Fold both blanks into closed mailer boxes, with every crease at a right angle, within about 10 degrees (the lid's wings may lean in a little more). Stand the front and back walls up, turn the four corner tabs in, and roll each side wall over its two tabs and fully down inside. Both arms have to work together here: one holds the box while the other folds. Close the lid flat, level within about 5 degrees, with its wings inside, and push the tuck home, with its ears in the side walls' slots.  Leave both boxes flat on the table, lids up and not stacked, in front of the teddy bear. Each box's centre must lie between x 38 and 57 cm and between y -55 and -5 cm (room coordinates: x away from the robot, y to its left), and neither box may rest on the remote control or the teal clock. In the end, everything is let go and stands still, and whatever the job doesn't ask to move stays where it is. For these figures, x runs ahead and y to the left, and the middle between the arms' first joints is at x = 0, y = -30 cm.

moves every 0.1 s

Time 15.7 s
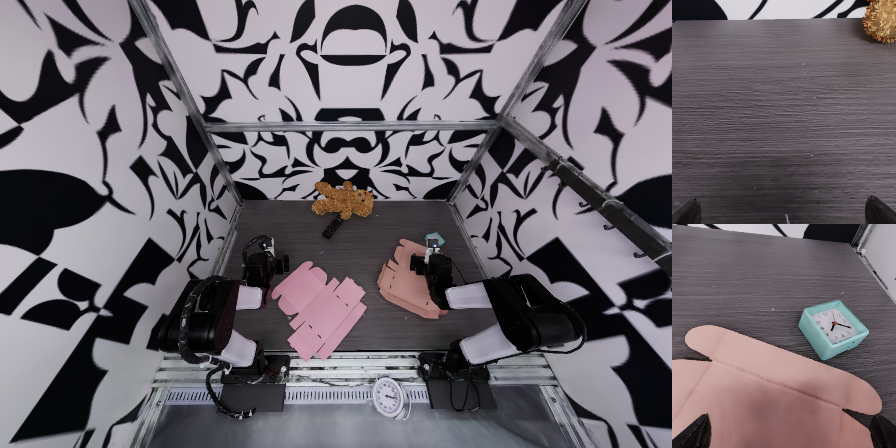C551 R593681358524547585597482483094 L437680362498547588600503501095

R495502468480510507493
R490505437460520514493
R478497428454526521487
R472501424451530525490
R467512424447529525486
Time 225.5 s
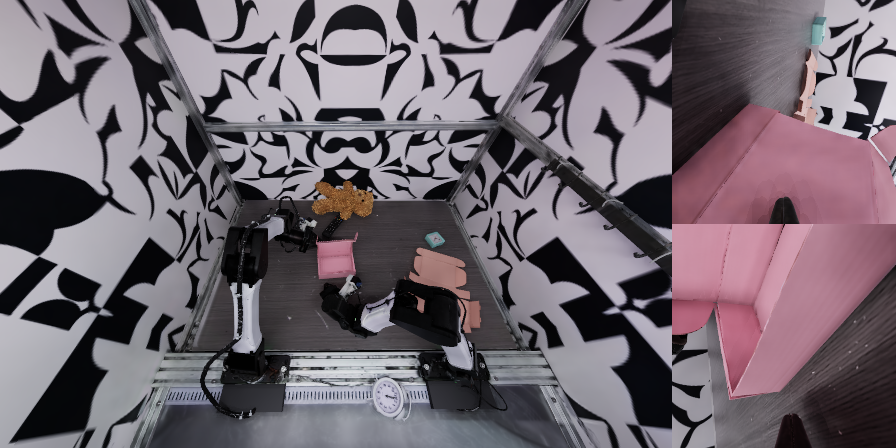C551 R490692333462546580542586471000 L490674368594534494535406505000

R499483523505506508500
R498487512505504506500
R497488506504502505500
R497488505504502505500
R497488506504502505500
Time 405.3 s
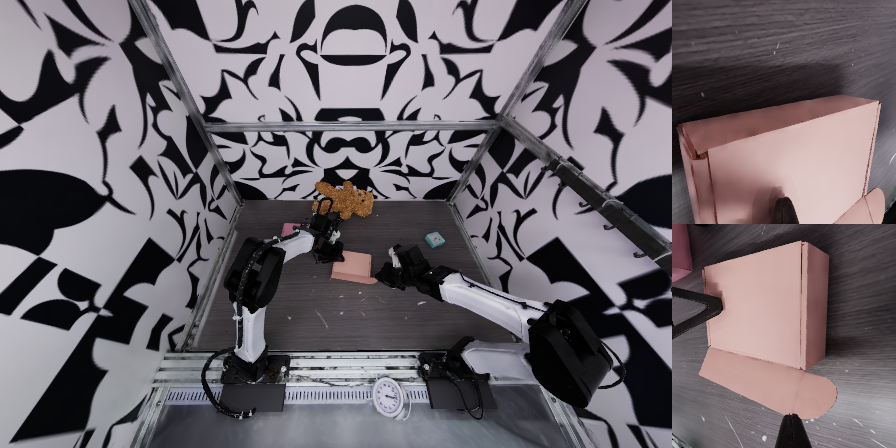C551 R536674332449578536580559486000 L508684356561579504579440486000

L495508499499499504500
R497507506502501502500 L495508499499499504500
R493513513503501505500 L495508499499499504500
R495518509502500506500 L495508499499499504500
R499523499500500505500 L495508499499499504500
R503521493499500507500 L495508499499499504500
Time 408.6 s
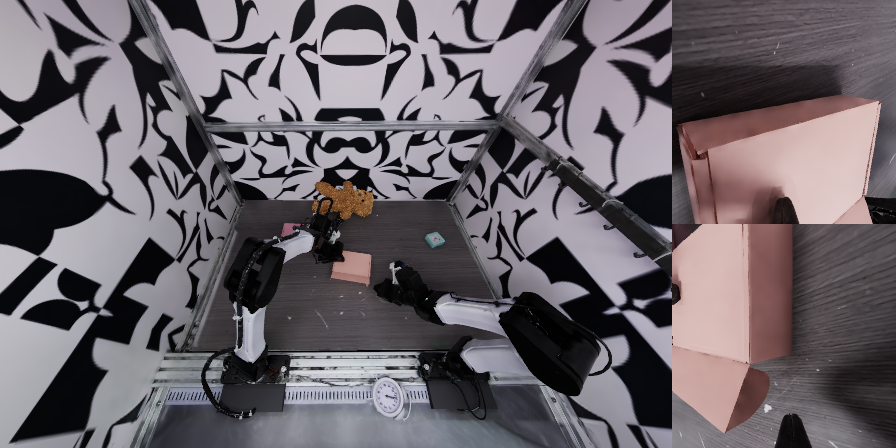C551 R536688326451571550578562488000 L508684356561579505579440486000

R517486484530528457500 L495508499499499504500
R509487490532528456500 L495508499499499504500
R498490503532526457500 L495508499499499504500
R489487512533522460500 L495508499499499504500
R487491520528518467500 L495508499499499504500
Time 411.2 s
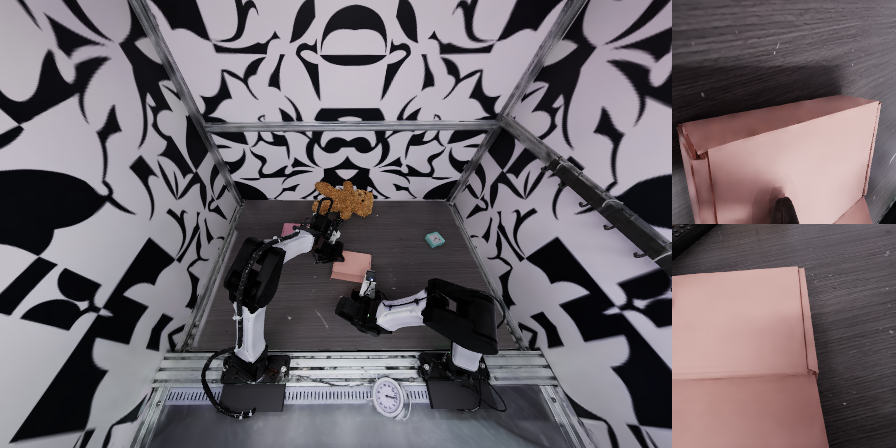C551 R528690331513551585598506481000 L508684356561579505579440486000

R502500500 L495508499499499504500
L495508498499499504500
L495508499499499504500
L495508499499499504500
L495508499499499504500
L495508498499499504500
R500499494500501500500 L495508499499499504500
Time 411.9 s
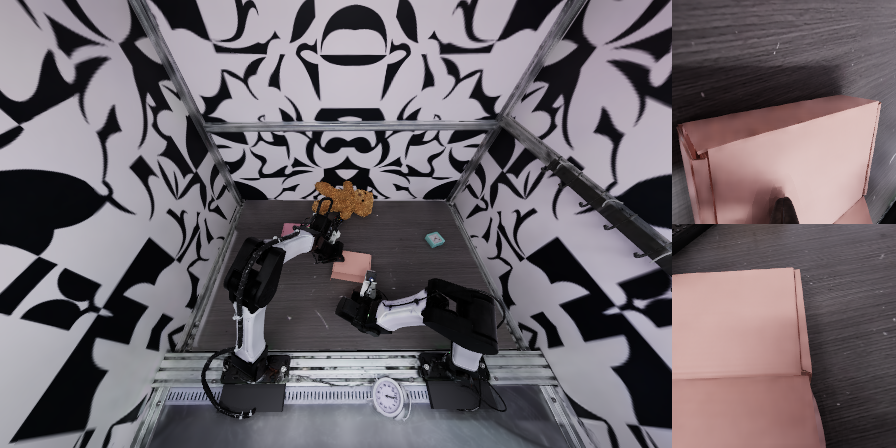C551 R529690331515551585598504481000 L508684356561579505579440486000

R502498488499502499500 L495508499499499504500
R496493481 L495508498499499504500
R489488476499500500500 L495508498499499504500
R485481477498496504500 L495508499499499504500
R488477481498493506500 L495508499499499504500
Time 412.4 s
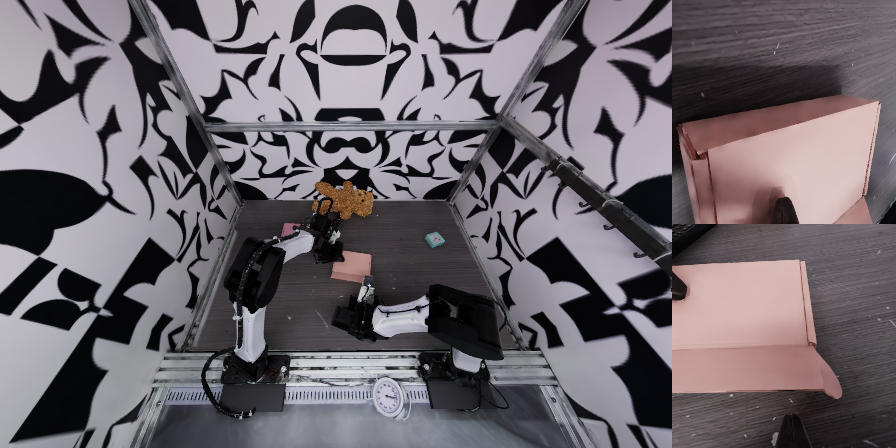C551 R526686325513551585598505482000 L508684356561579505579440486000

R495482489498495506500 L495508498499499504500
R498493492497496503500 L495508498499499504500
R500506493496497499500 L495508498499499504500
R500510493496497498500 L495508498499499504500
R500510493496497498500 L495508499499499504500
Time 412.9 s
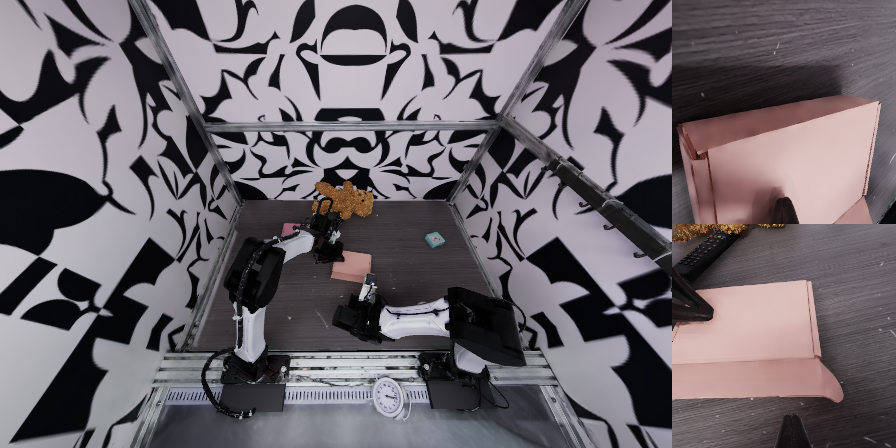C551 R525681324509551586598510483000 L508684356561579505579440486000

R500510493496497498500 L494508499499499504500
R500509494496497498500 L495508499499499504500
R499506496497498499500 L495508499499499504500
R499504498 L495508499499499504500
R499502499 L495508499499499504500
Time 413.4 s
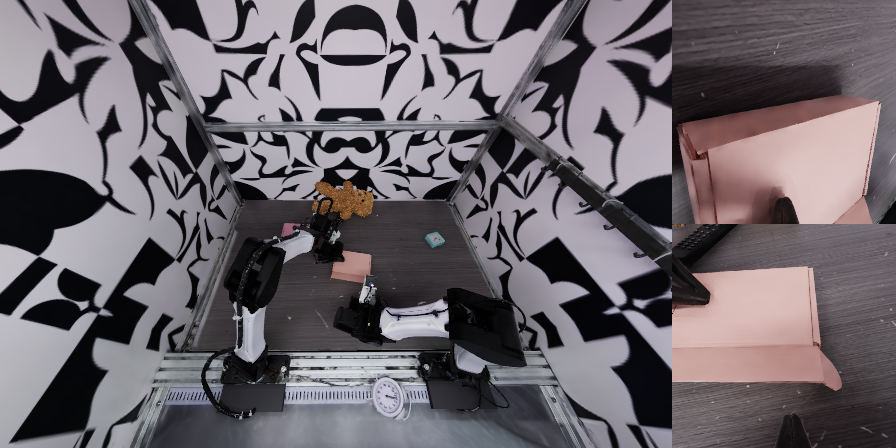C551 R525683323508554584599508485000 L508684356561579505579440486000

L495508499499499504500
L495508499499499504500
L495508498499499504500
R503500495499489504500 L495508498499499504500
R506499489497477508500 L495508499499499504500
R518498496499473508500 L495508499499499504500
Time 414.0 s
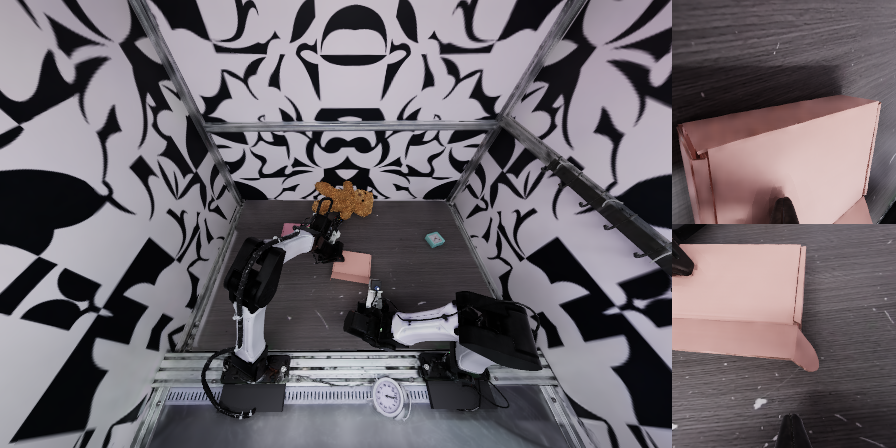C551 R530686320503556582600505493000 L508684356561579505579440486000

R514491510503474511500 L495508498499499504500
R508493526504483509500 L495508499499499504500
R503497531504488507500 L495508499499499504500
R491494529503493507500 L495508498499499504500
R488495524503497506500 L495508499499499504500
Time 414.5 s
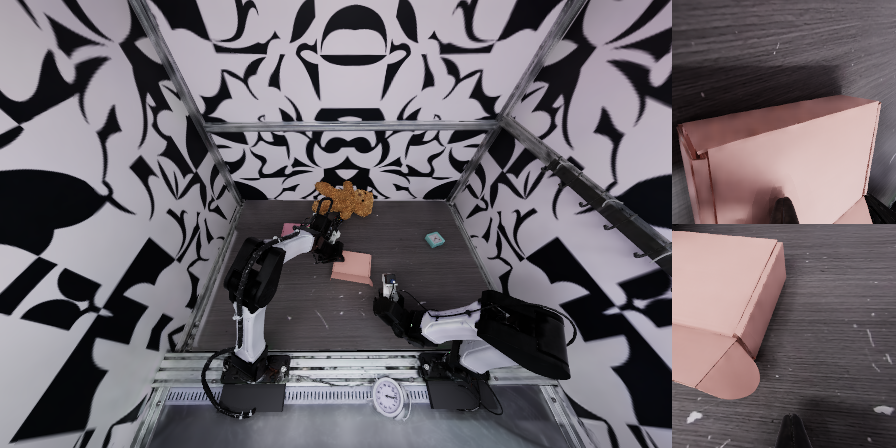C551 R542690325488559580599507510000 L508684356561579505579440486000

R484494516502499505500 L495508499499499504500
R482492513503500505500 L495508499499499504500
R480487513504500507500 L495508498499499504500
R482488511503500507500 L495508498499499504500
R485488510503501506500 L495508499499499504500
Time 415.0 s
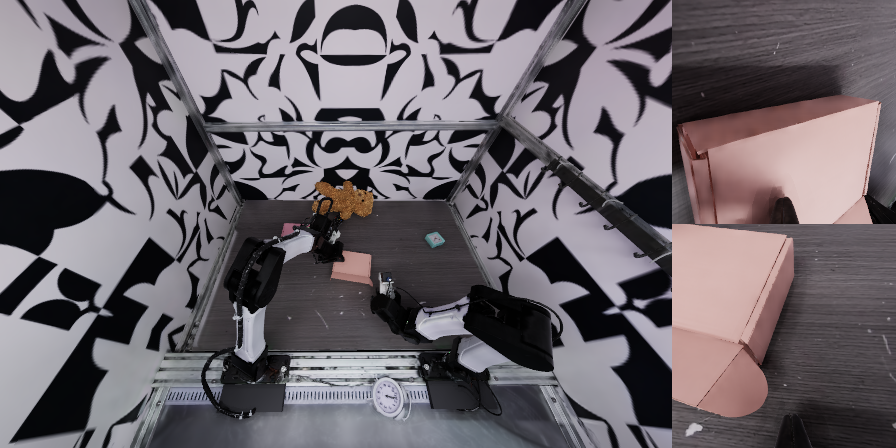C551 R540692327488560579599506511000 L508684356561579505579440486000

R484488510503501506500 L495508498499499504500
R484489509503501506500 L495508498499499504500
R486490508503501505500 L495508498499499504500
R486491507503501505500 L495508498499499504500
R486490508503501505500 L495508498499499504500
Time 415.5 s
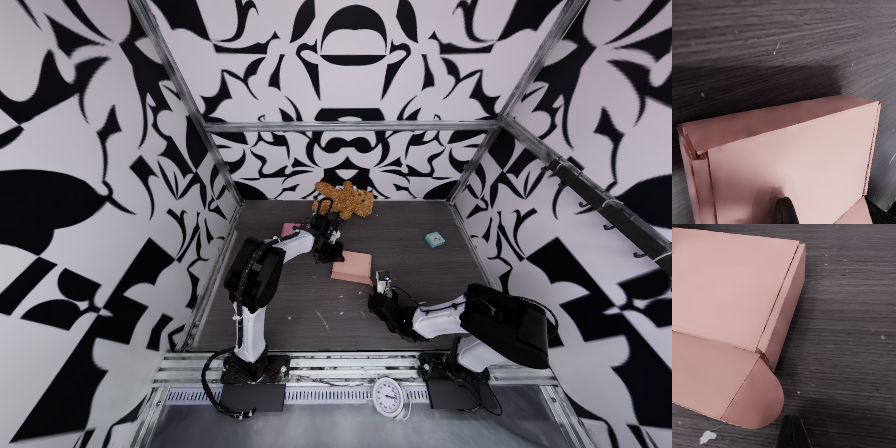C551 R537691328487560579599507512000 L508684356561579505579440486000

R487489508503501505500 L495508499499499504500
R489489508503502506500 L494508499499499504500
R491490507503502505500 L495508498499499504500
R491490506503502505500 L495508498499499504500
R492490506503502505500 L495508498499499504500
R492490507503502505500 L494508499499499504500
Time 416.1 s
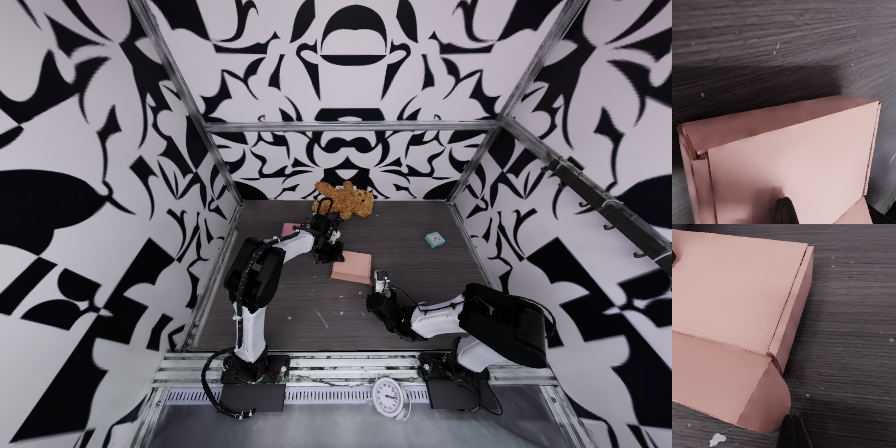C551 R535691328486559579599508512000 L508684356561579505579440486000

R494491507503502504500 L495508498499499504500
R496493505502502503500 L495508498499499504500
R498495504502501503500 L495508499499499504500
R499497502 L495508499499499504500
R500498502 L495508498499499504500
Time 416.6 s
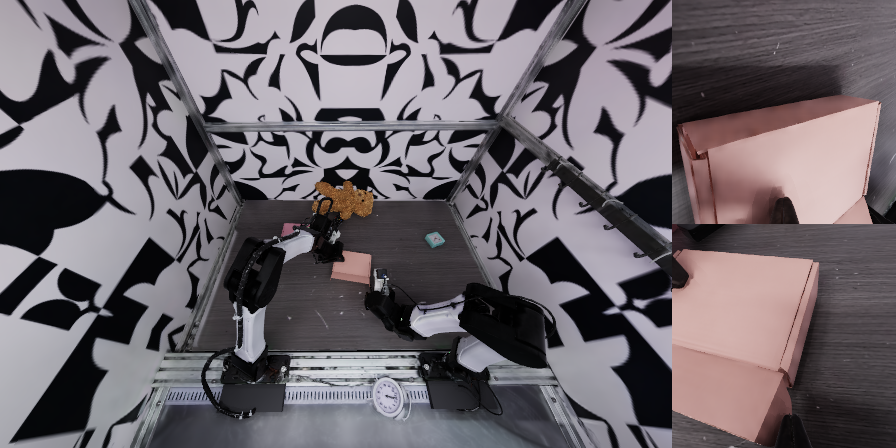C551 R534689330485557581599511511000 L508684356561579505579440486000

L495508499499499504500
L495508499499499504500
R502502499 L495508498499499504500
R502502498 L495508499499499504500
R502503498 L495508499499499504500
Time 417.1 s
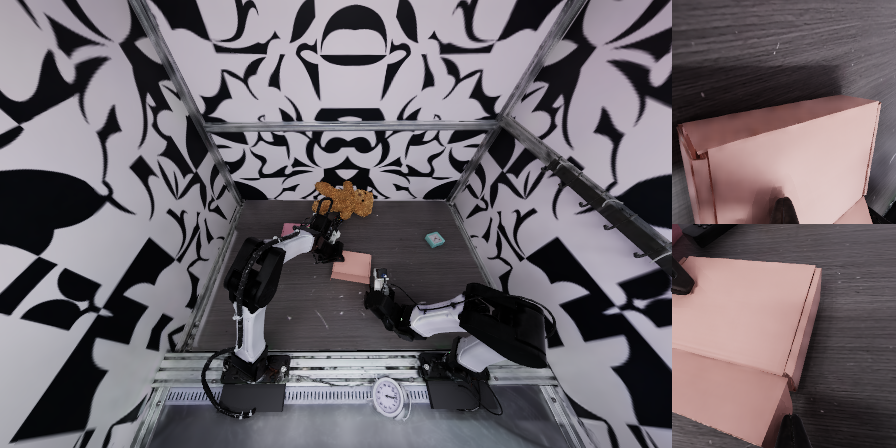C551 R533688330484556581599512511000 L508684356561579505579440486000

R502503498 L495508499499499504500
R502503498 L495508499499499504500
R502502499 L495508498499499504500
L495508498499499504500
L495508498499499504500
L495508498499499504500
R499500500 L495508499499499504500
L495508498499499504500
R498500500 L495508499499499504500
R497500500 L495508498499499504500
R497500500 L495508499499499504500
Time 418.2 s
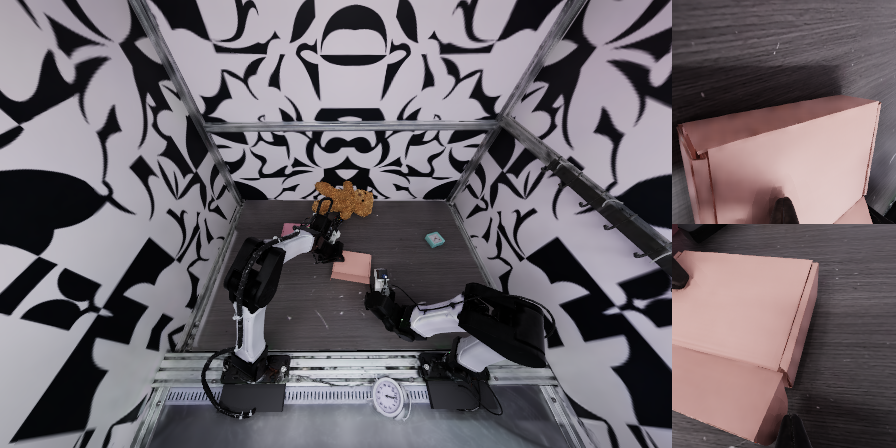C551 R534689330484557581599511511000 L508684356561579505579440486000

R497499501 L495508498499499504500
R502499499499500499500 L495508498499499504500
R507499497 L495508498499499504500
R513501490495498498500 L495508499499499504500
R517502483491497497500 L495508499499499504500
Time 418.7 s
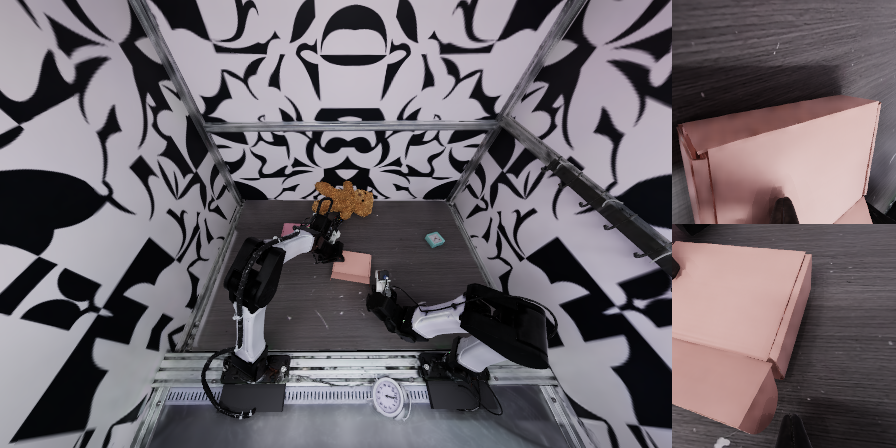C551 R536690329485558580599510511000 L508684356561579505579440486000

R511482491487499510500 L495508498499499504500
R504464500483501522500 L495508499499499504500
R501471501486502519500 L495508499499499504500
R495485497489499512500 L495508498499499504500
R492503491491496504500 L495508498499499504500
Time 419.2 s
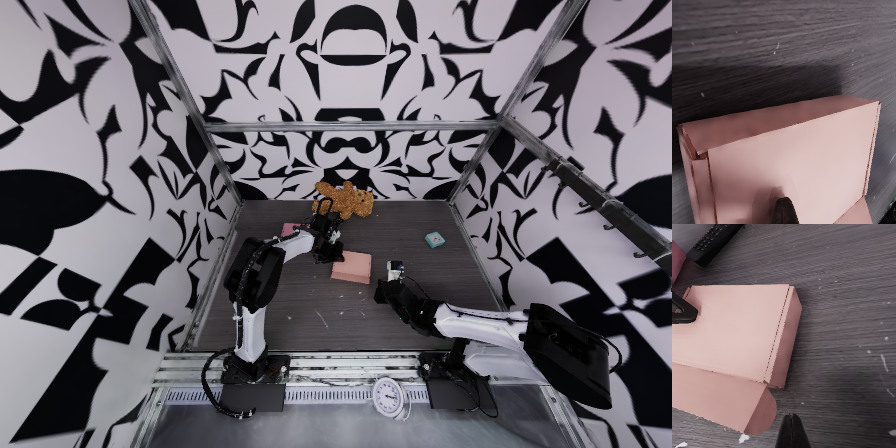C551 R540679330477561576596528506000 L508684356561579505579440486000

R495506492493497501500 L495508499499499504500
R494502495495498502500 L495508498499499504500
R494499497497499502500 L495508498499499504500
R495497499 L495508499499499504500
R495496501 L495508498499499504500
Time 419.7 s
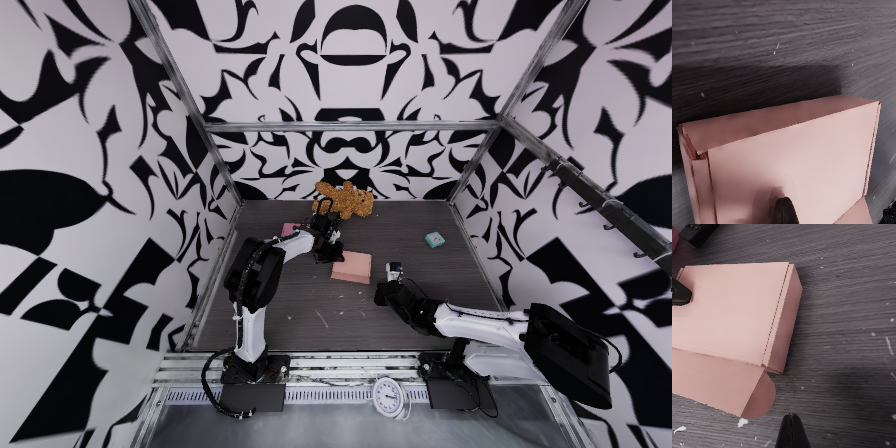C551 R539682327476566571596528506000 L508684356561579505579440486000

R496496501 L494508499499499504500
R498497501 L495508499499499504500
R499498501 L495508498499499504500
L495508498499499504500
L495508498499499504500
R498502507514502491500 L495508499499499504500
R496505514528504483500 L495508499499499504500
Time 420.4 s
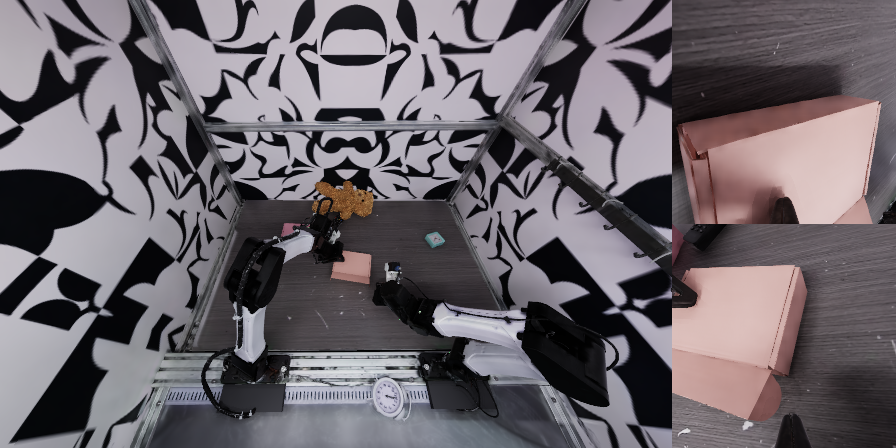C551 R537682328477564573596525508000 L508684356561579505579440486000

R495516512522502484500 L495508499499499504500
R501519508513502490500 L495508499499499504500
R502506508507503497500 L495508498499499504500
R500501506505503499500 L495508498499499504500
R500500505504502498500 L495508499499499504500
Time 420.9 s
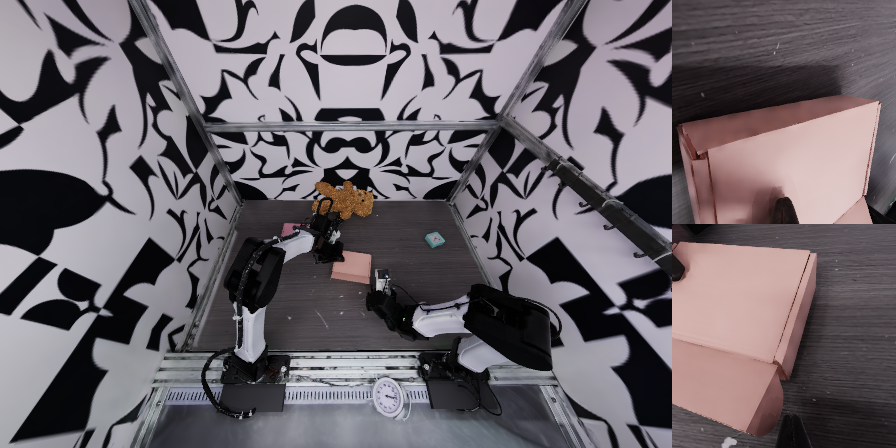C551 R535690329483559579599512512000 L508684356561579505579440486000

R499498504503502499500 L495508499499499504500
R498496504503502499500 L495508498499499504500
R499496504503502499500 L495508498499499504500
R500498503503502499500 L494508498499499504500
R501501502502502498500 L494508499499499504500
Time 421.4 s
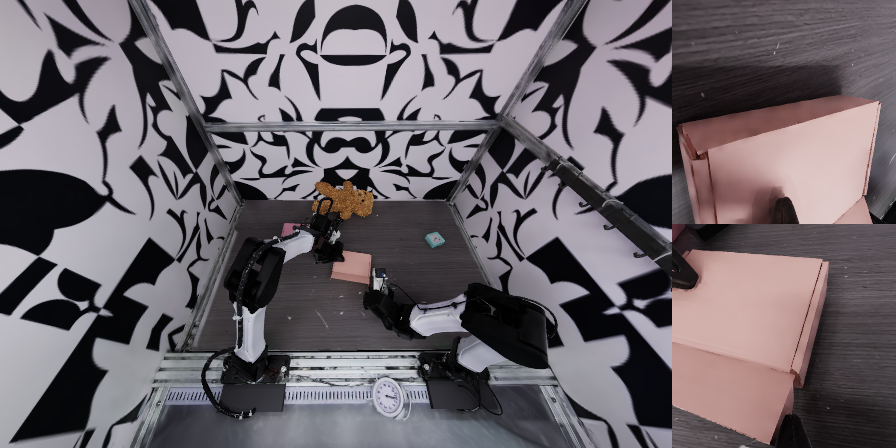C551 R532689330482558580598513512000 L508684356561579505579440486000

R502501502502502498500 L495508498499499504500
R503500503502502498500 L495508498499499504500
R510501500502502498500 L494508499499499504500
R517502497501502497500 L494508499499499504500
R523504489496501496500 L495508498499499504500
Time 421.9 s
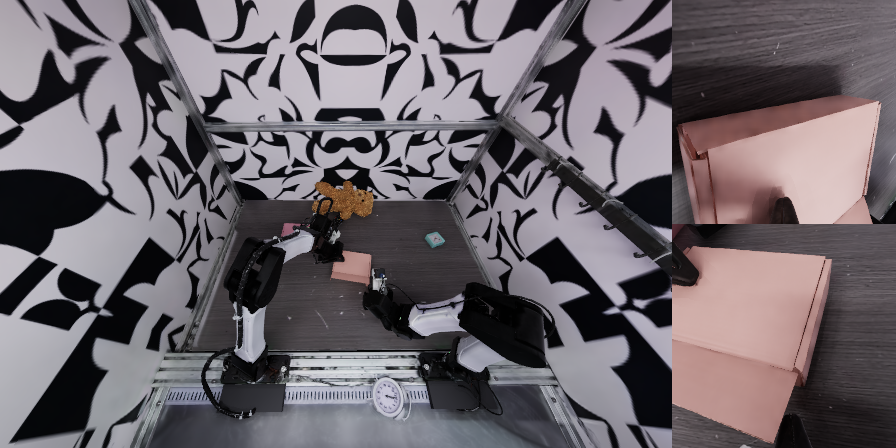C551 R532689329483558579598512513000 L508684356561579505579440486000

R527505482492499496500 L495508498499499504500
R519492479477500511500 L495508498499499504500
R512485477463502525500 L495508498499499504500
R506471496466505531500 L495508498499499504500
R496462512473506532500 L494508498499499504500
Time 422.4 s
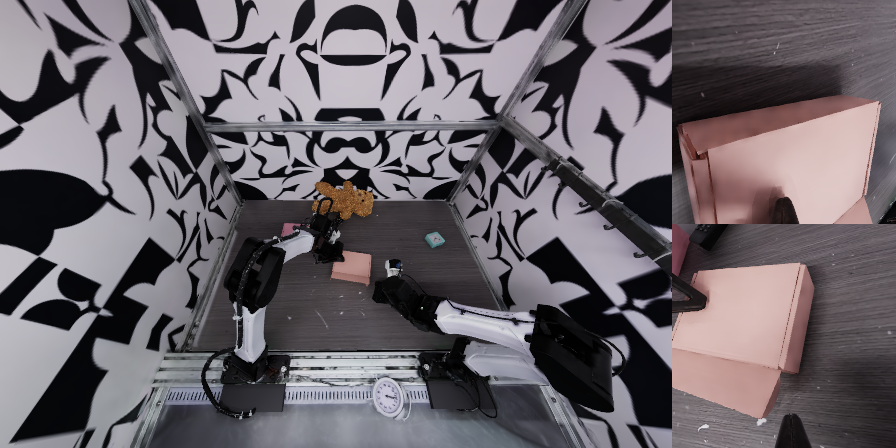C551 R537677329469568566592539503000 L508684356561579505579440486000

R494481506481503520500 L495508499499499504500
R496497497487500511500 L495508498499499504500
R498508488491498504500 L495508498499499504500
R501507491495498501500 L495508498499499504500
R502504495 L495508499499499504500
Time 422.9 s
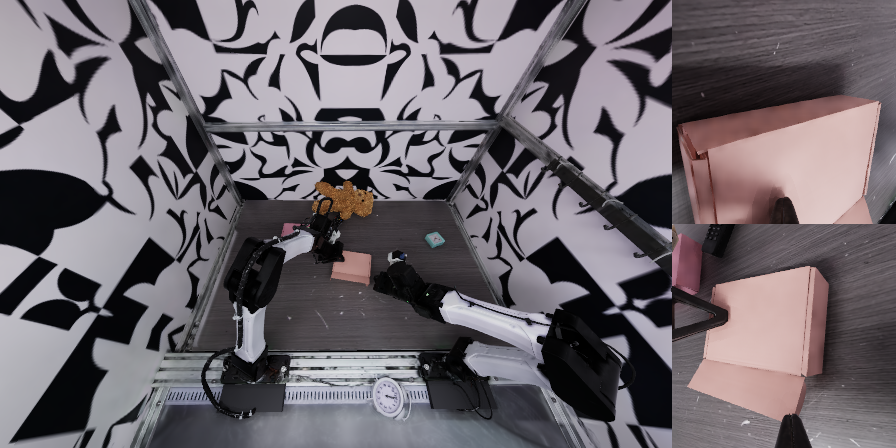C551 R535674330461571558586551495000 L508684356561579505579440486000

R503503497 L495508498499499504500
R502502498 L495508498499499504500
R502502498 L495508499499499504500
R503502499 L495508498499499504500
R503502499 L495508499499499504500
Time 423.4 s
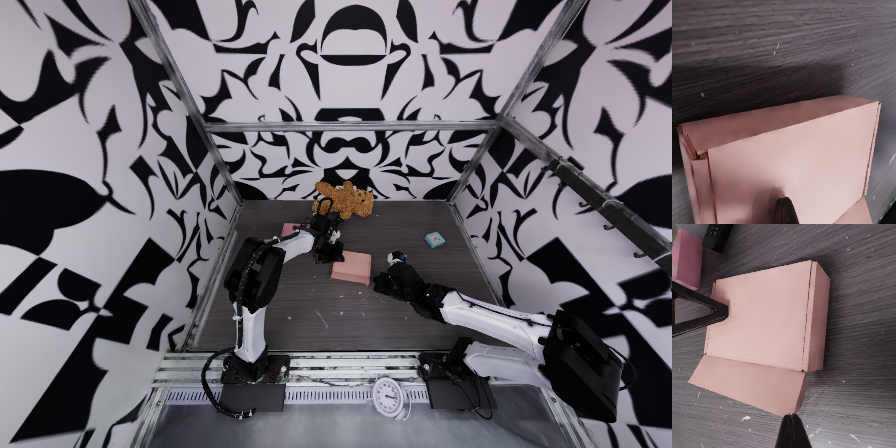C551 R535674330460572557586551495000 L508684356561579505579440486000

R502502500 L494508498499499504500
L495508498499499504500
L495508498499499504500
L495508498499499504500
L494508498499499504500
L495508498499499504500
R506499494509517494500 L495508498499499504500
R513497487518533488500 L494508498499499504500
R501503477523536484500 L494508499499499504500
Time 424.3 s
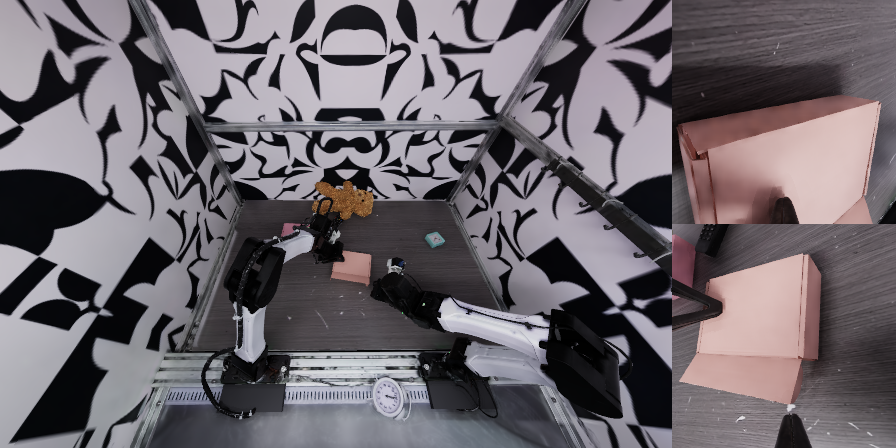C551 R534675326468571563588547492000 L508684356561579505579440486000

R496508479526537482500 L495508498499499504500
R490516492526534480500 L495508498499499504500
R482512503528530482500 L495508498499499504500
R483510516524524486500 L495508498499499504500
R486511522520517489500 L495508498499499504500
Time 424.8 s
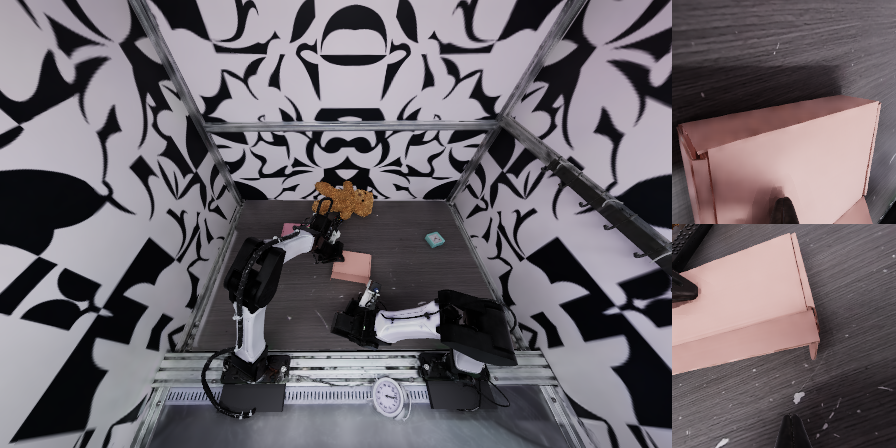C551 R522688320509556582592527471000 L508684356561579505579440486000

R496507526514509493500 L495508498499499504500
R500505528509504495500 L495508498499499504500
R507502530507502496500 L495508498499499504500
R510502528505502495500 L495508498499499504500
R514505517504501493500 L495508498499499504500
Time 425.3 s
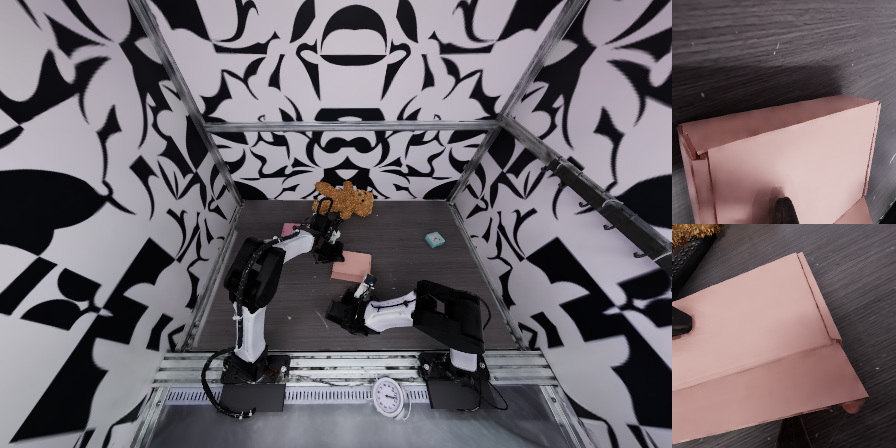C551 R521690330515551585590529467000 L508684356561579505579440486000

R515505509503501492500 L495508499499499504500
R514504502503500493500 L495508499499499504500
R513503500502501493500 L495508498499499504500
R512501500502501494500 L495508498499499504500
R511499500503501495500 L494508498499499504500
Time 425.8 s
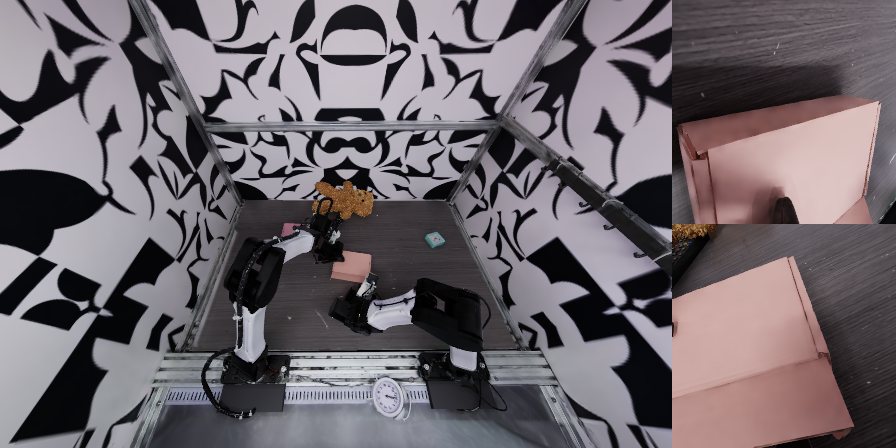C551 R524692331516550585591527468000 L508684356561579505579440486000

R513499500503501495500 L495508499499499504500
R512498500503501495500 L495508498499499504500
R509495501503502496500 L495508498499499504500
R506494502503502497500 L494508498499499504500
R506493502503502497500 L495508498499499504500
R506493502503502497500 L495508498499499504500
R506493502503502497500 L495508498499499504500
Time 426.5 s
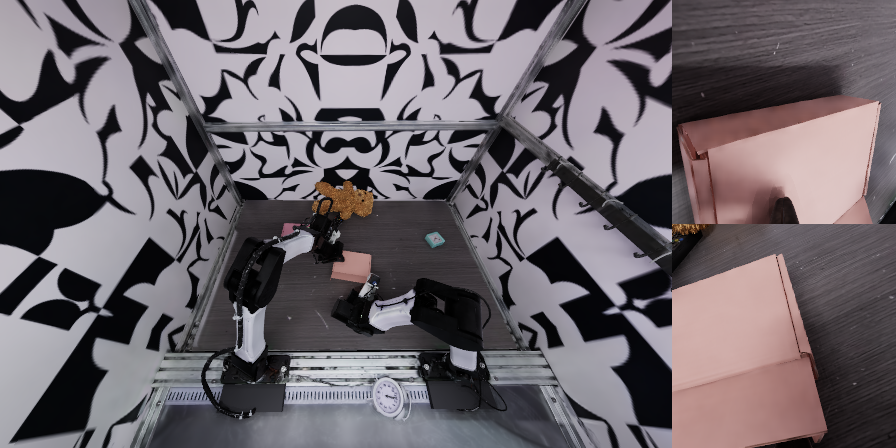C551 R526693331517550585591524467000 L508684356561579505579440486000

R505494501503501497500 L494508498499499504500
R504494501503501498500 L495508498499499504500
R502496501 L495508498499499504500
R501498500 L495508499499499504500
L494508498499499504500
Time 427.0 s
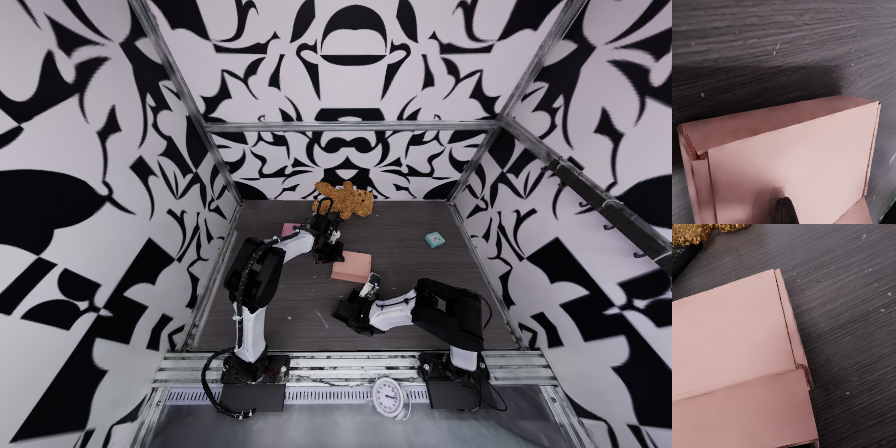C551 R527691331519548586591523467000 L508684356561579505579440486000

L495508498499499504500
L495508498499499504500
L494508498499499504500
L495508498499499504500
R500501499 L495508498499499504500
R501501500 L495508498499499504500
R502501500 L495508498499499504500
R503501499 L494508499499499504500
R503501499 L495508499499499504500
L495508498499499504500
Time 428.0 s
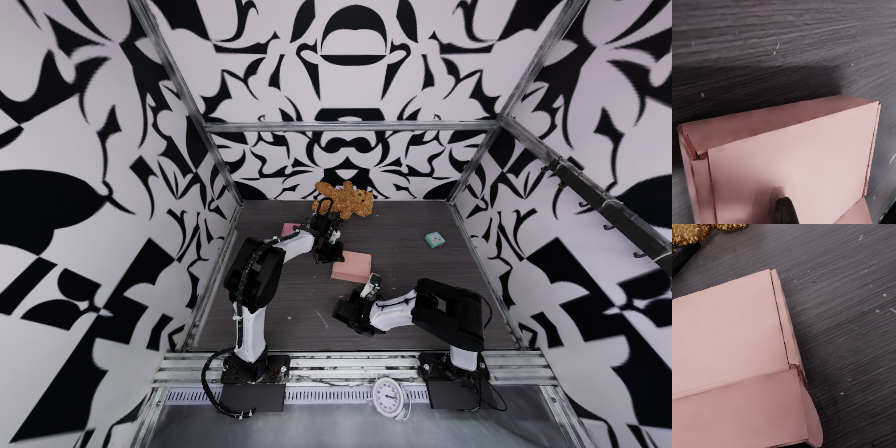C551 R528691331519547586592522467000 L508684356561579505579440486000

L495508498499499504500
L495508498499499504500
L495508498499499504500
L494508499499499504500
L495508498499499504500
